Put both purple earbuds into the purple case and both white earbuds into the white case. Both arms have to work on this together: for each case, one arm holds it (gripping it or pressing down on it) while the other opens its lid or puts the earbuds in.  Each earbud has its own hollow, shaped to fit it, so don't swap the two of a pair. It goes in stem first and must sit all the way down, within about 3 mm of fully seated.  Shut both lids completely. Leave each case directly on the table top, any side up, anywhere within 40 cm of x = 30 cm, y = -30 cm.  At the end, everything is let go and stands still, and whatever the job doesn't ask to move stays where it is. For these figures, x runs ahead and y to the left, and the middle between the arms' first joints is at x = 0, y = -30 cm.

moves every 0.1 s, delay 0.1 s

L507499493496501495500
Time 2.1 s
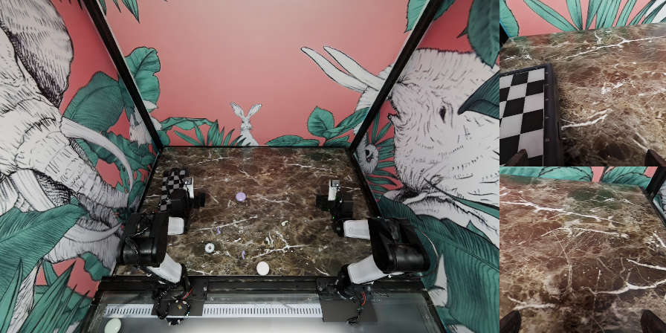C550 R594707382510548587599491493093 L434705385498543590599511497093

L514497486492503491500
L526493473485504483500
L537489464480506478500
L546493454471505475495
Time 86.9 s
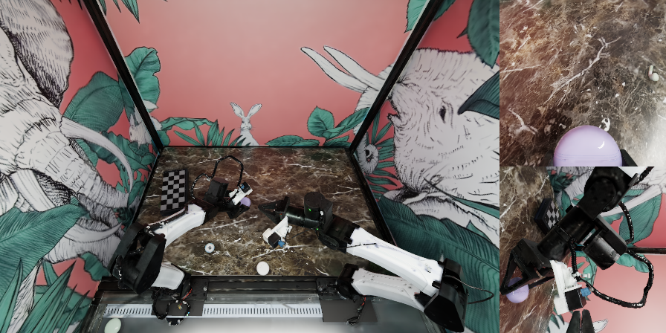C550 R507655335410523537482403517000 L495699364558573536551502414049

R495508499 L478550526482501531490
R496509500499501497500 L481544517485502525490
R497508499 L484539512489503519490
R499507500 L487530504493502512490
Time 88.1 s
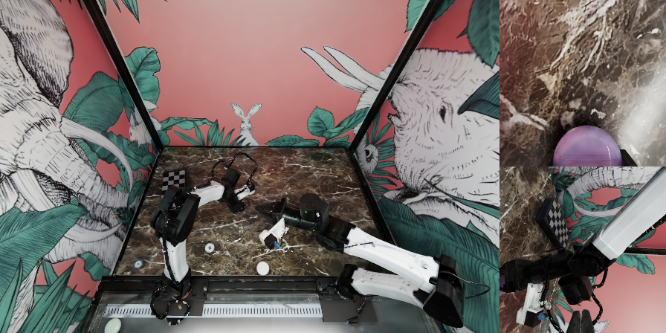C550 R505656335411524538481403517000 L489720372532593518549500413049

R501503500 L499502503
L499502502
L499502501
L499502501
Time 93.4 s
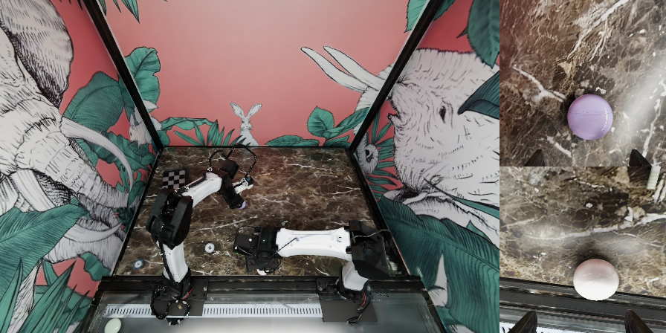C550 R510709302495600499600505507067 L486708372527595515549500413068

R515513498500504492500 L511479504505501495500
R514510498500502493500 L510479504505501495500
R514509498500502493500 L508481505505501495500
R514508498500501493500 L506485503503500496500
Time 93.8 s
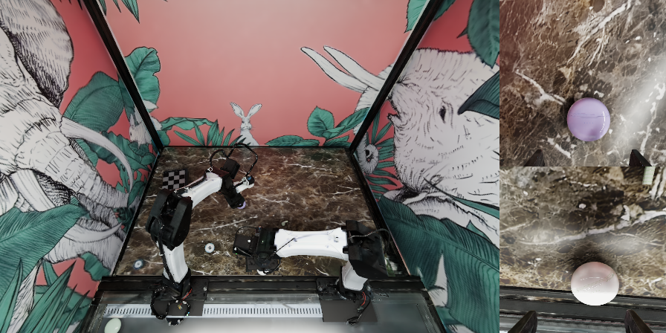C550 R510710302496600499600504503067 L487706373528595517549501413068

R515508498500501493500 L505493501
R514507498500501493500 L503499500
R512505498500501494500 L501502499
R508502498500500496500 L501503499
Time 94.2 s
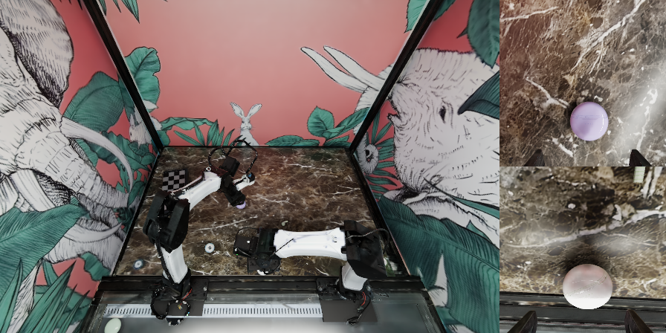C550 R512712302499600500600501502067 L489703373531593519549502413068

R504501499 L500502500
R502500499 L500503500
L499503500
L499503500
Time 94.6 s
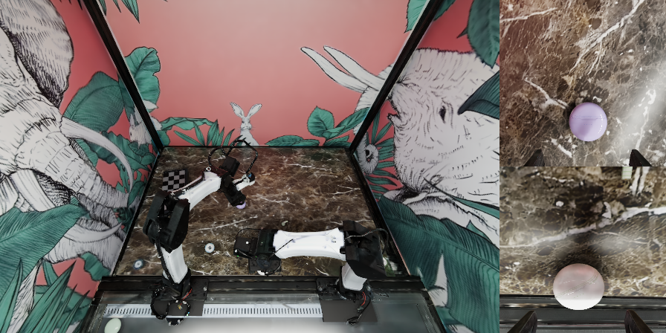C550 R514712302502600500600498502067 L489703373531593519549501413068

L499503500
L500502500
L500502500
L500502500
L499502500
L499502500
L500502500
L500502500
L500502500
L499502500
L500502500
L500502500
R499505502
R499510503
R498515503
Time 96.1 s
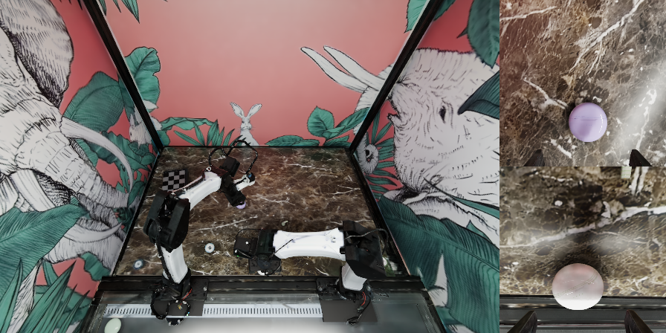C550 R514713302502600500600498502067 L489703373531593519549501413068

R498517503
R498517503
R497517503
R497515503
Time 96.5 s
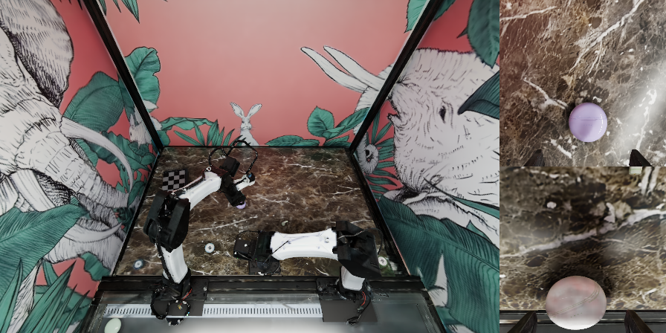C550 R515718302504600499600496502067 L489703373531593519549501413068

R496513503
R496509503
R497507503
R498505503
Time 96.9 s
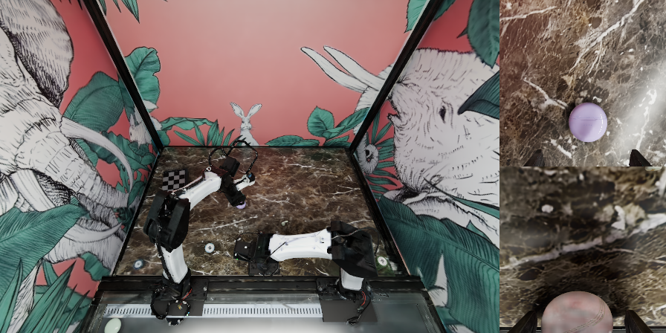C550 R514721302503600499600497502067 L489703373531593519549501413068

R499503502
R499502502
R499502502
R499502502500500501491
R499502502500500501491
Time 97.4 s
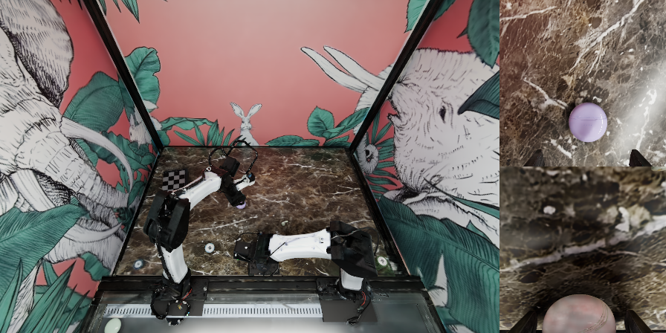C550 R514722302503600500600498502064 L489703373531593519549501413068

R500502502500500501482
R500502501500500501482
R502502501500500500482
R503501501500500500482
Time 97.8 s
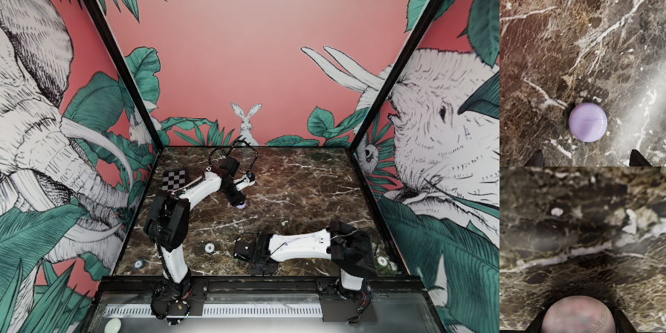C550 R513722302501600500600499502049 L489703373531593519549501413068

R503501501500500500491
R503501501500500500491
R503501501500500500491
R503501500
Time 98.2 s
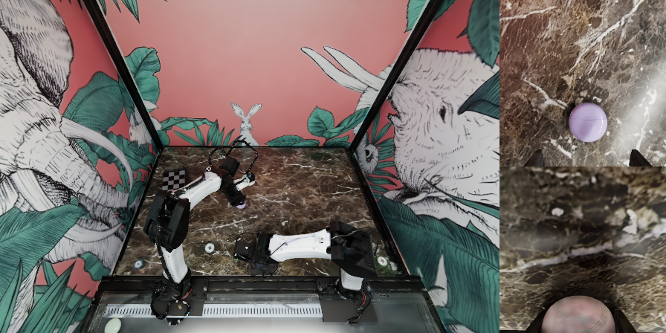C550 R513722302501600500600499502049 L489703373531593519549501413068

R503501501
R503501500
R503501500
R503501501
R503501501
R503501500
R503490501
R503479502
R504477519
R504475536
R498482534
R495492520
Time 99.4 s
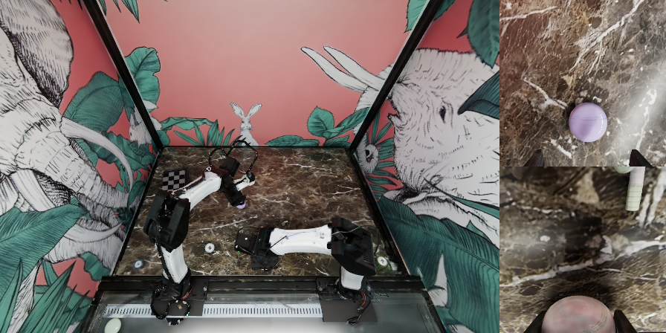C550 R515719311503600499600497499049 L489703373531593519549501413068

R495503505500497502490
R494509500500497502490
R494508500
R496505499
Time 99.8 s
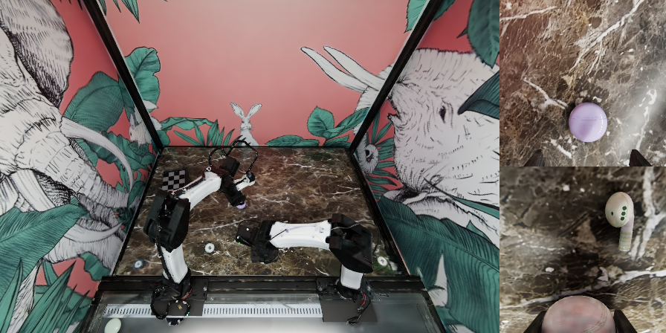C550 R515721312503600499600497501049 L489703373531593519549501413068

R495500499
R496498499
R497498499
R497498499
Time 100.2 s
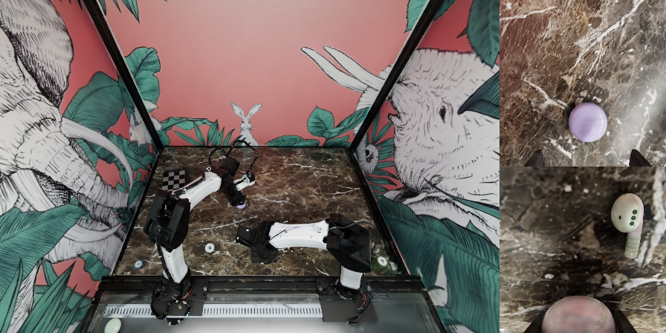C550 R515722312502600500600498502049 L489703373531593519549501413068

R497498499
R498498499
R498498499
R498498499
R498498499
R498498499
R498498499
R498498500
R499498500
R499498500
R499498500
R499498501
R499498501
R499498501
R499498501
R499498501
R499498501
R499498501
R499498501
R499498501500500500520
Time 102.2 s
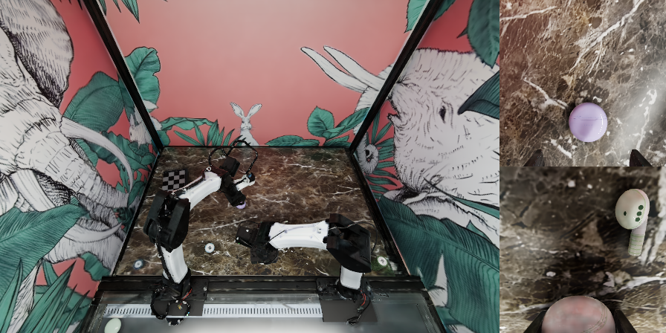C550 R514722312502600499600498502049 L489703373531593519549501413068

R499498500500500500520
R500498500500500500515
R502499499
R502488499
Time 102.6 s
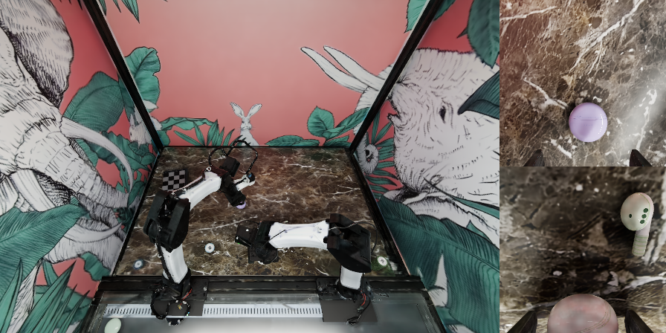C550 R513721312501600500600499502068 L489703373531593519549501413068

R502477499
R501468500505492501500
R502465499510485503500
R506474499517476504500
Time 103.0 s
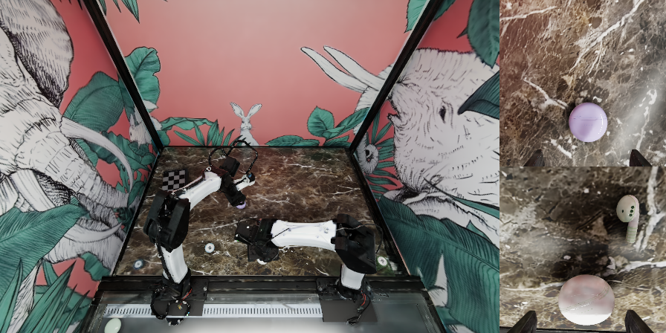C550 R513714312498600501600502505068 L489703373531593519549501413068

R507484501521471504500
R508495504523471502500
R505500507524473502500
R499506509522477502500
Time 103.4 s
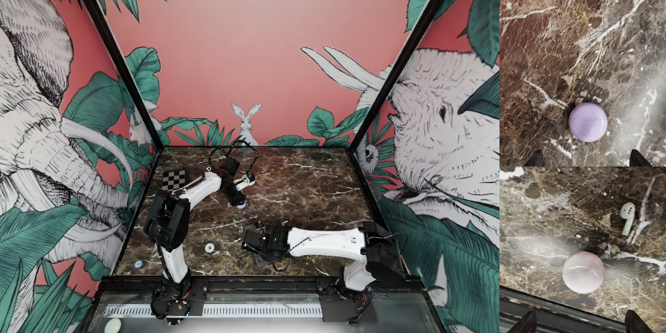C550 R515706309489598518593504536068 L489703373531593519549501413068

R497511510520481503500
R495517510514488502500
R495520510510493502500
R494514508507497502500
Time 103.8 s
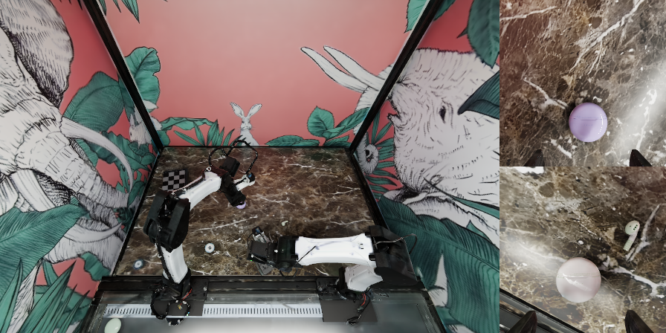C550 R516709310484595528586500550068 L489703373531593519549501413068

R495510507505499502500
R496508506504500501500
R498508505503500500500
R500509504503500499500
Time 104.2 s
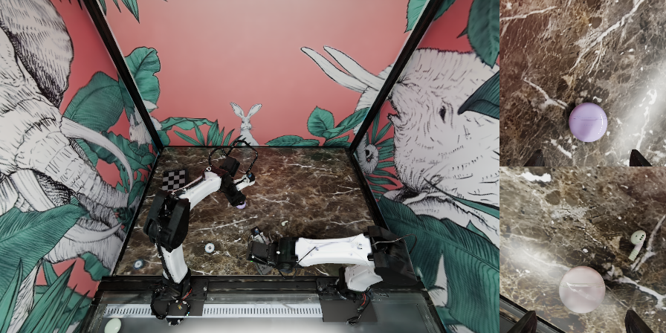C550 R514710311481594529586501551068 L489703373531593519549501413068

R501509504503500498500
R502509503503500498500
R501507502
R501504501
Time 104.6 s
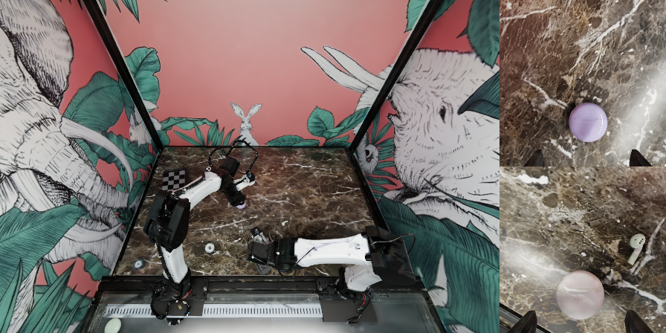C550 R514712312482593531586499551068 L489703373531593519549501413068

hold
hold
hold
hold
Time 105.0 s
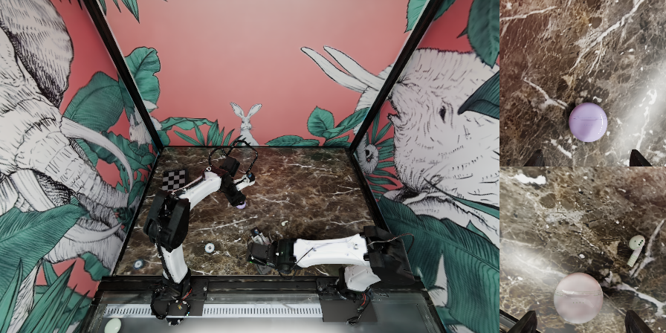C550 R514712312482593532586499551068 L489703373531593519549501413068

R500505500
R500509501
R499513501
R498514501
R497514502
R497515502
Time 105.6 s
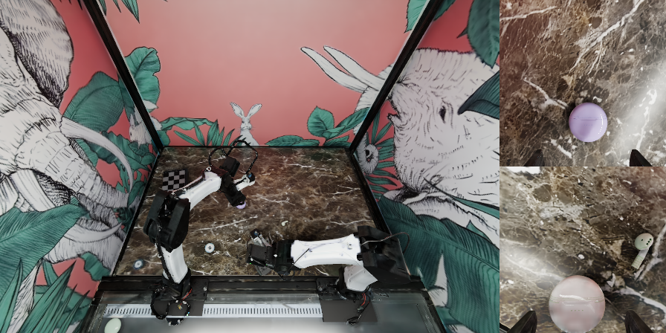C550 R514717312484593532585497552068 L489703373531593519549501413068

R497513501
R497510501
R497506502
R497505502
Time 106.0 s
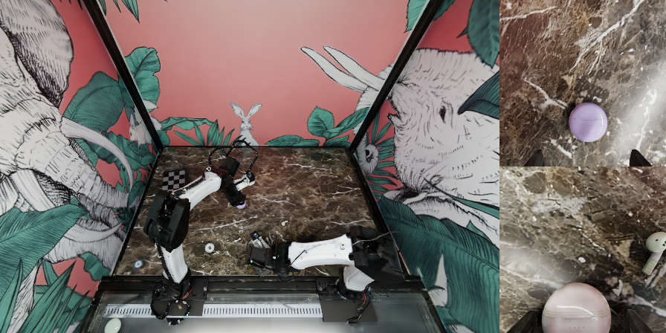C550 R514720312484593532585497552068 L489703373531593519549501413068

R498503501
R499502501
hold
R501502501
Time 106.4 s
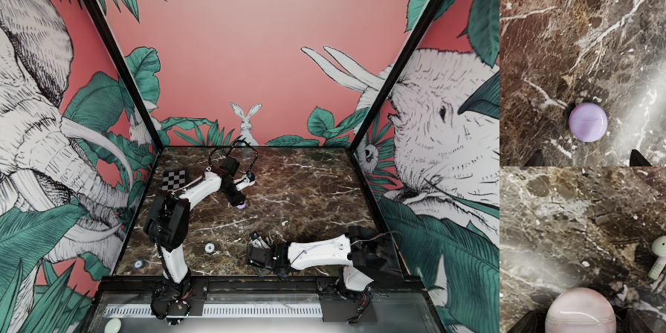C550 R513721312482593532585498552068 L489703373531593519549501413068

R501502501499500500491
R502501501499500500491
R502501500499500499482
R502501499499500499482
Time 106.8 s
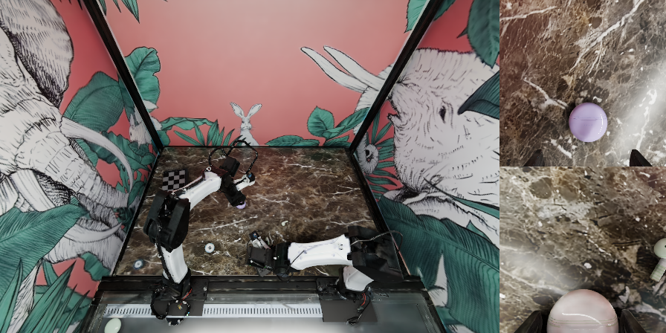C550 R513721312481593532585499552054 L489703373531593519549501413068

R503501499499500499482
R503501499499500499482
R502501499499500499491
R502501499499500499491
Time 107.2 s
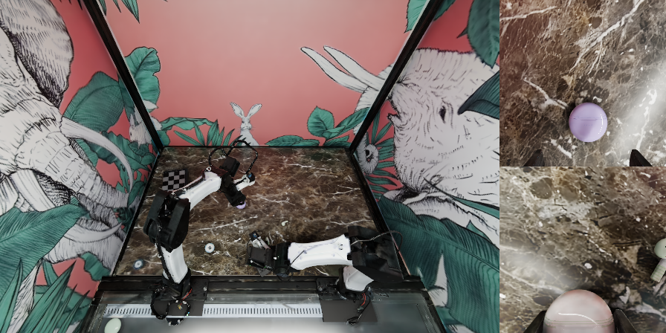C550 R513721312481593532585499552049 L489703373531593519549501413068

R502501499499500499491
R502501499
R502501499
R502501499
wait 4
R501489499
R500478499
R499467508499496506490 L510496488493498495500
R493457517500493515490 L520493477486495489500
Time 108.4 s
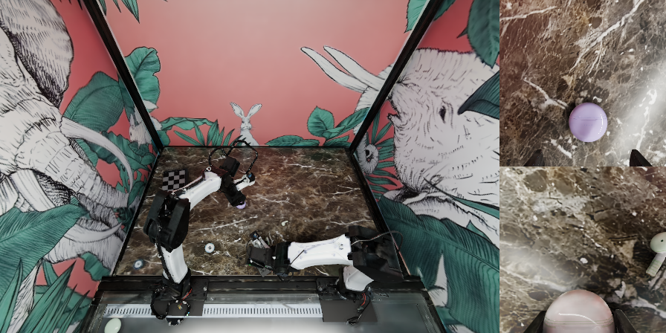C550 R516720312485594530585496553049 L489703373531593518550501413068

R486456529504488527490 L531486462477492483494
R484464533509483532490 L539480452470489479494
R485468534515479533490 L540472446464487478490
R480463535521477535490 L539467443461486478493
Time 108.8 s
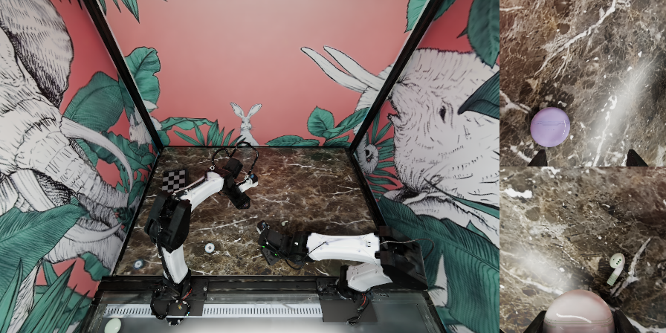C550 R520714321465589529580512559049 L498700363544590501555474420060

R478451535529476536490 L535462443460486480490
R479441535535477536490 L532460443459487482493
R483438530537479533490 L528458449462489484492
R486437526538482529490 L524457455465490486500
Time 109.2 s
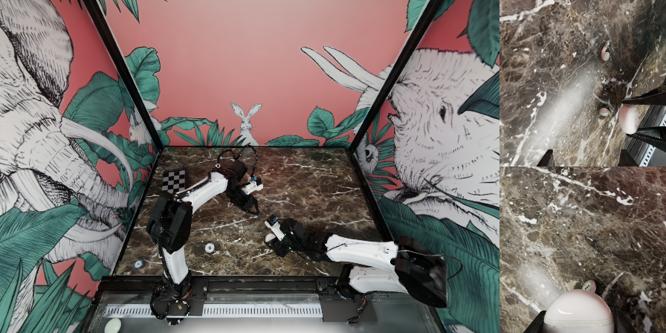C550 R522709330440571537565516574049 L508693349558578477557441443049

R488440520536485525490 L521463461470491489500
R490443516533487521490 L520468465474493491500
R488450512526490517490 L518479472482495493500
R487456509519493514490 L515489478487497494500
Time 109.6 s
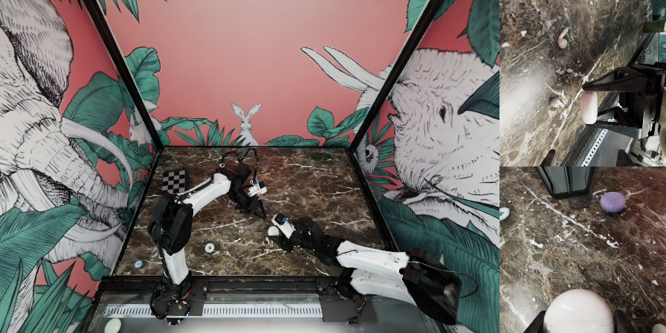C550 R524702334428553544555506583049 L514687340565567465556426463047

R486463505514495512490 L512496483492498496500
R488468505511497511490 L511501486495498496500
R490470505510498510490 L512503488497499496500
R490471505509498510490 L513504488497499496500
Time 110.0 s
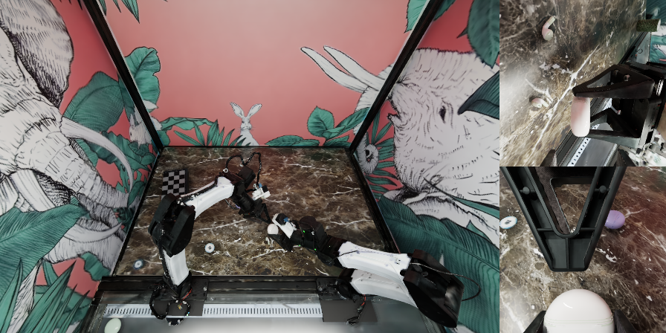C550 R522700335425549544552503585049 L517690336566565462557424468047

R491474504508499509490 L512502490498499496500
R493480504506499507490 L510501492498500496500
R496487503504500504490 L506498494498500496500
R498493502 L504496495498500497500
